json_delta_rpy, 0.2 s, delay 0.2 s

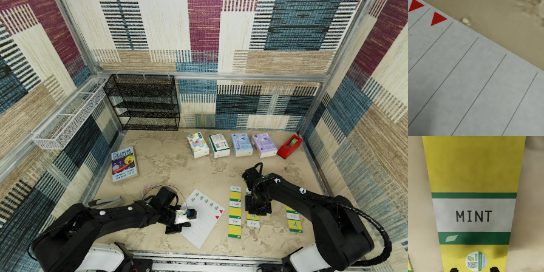R 214 -203 28, -2 -1 -100, -9 -100 1, 24. L 159 83 16, 0 -66 -75, -100 0 -1, 0. Camera -102 -1 834, 69 3 -72, 3 -100 -1

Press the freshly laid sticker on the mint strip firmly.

{"right": {"position": {"x": -0.5, "y": 0.1, "z": -7.8}, "rotation": {"roll": -0.2, "pitch": 0.1, "yaw": 0.0}, "grip": 0.25}}
